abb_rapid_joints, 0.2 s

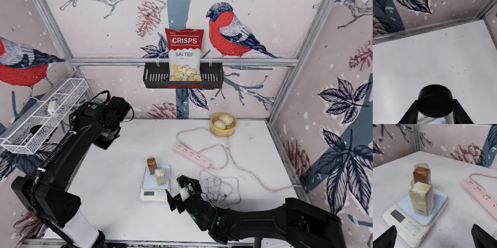R joints 70 80 25 35 34 10, 212 9 139, 78 56 -29, 58 -81 1, 93. L joints -15 97 108 -90 -33 -85, 337 312 269, 29 50 -82, 94 -32 14, 41. Camera -88 -37 802, 70 2 -71, 2 -100 -1
T_ROB_R: MoveAbsJ [70.1,79.8,25.5,34.5,33.8,9.6], vmax, fine, tool0;
T_ROB_R: g_MoveTo 92.9;
T_ROB_L: MoveAbsJ [-14.6,97.2,108.0,-89.6,-33.5,-85.5], vmax, fine, tool0;
T_ROB_L: g_MoveTo 41.3;

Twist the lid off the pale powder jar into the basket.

T_ROB_R: MoveAbsJ [70.3,79.4,25.6,34.8,34.4,9.2], vmax, fine, tool0;
T_ROB_R: g_MoveTo 94.0;
T_ROB_L: MoveAbsJ [-13.0,94.3,108.5,-89.8,-44.5,-82.6], vmax, fine, tool0;
T_ROB_L: g_MoveTo 0.0;
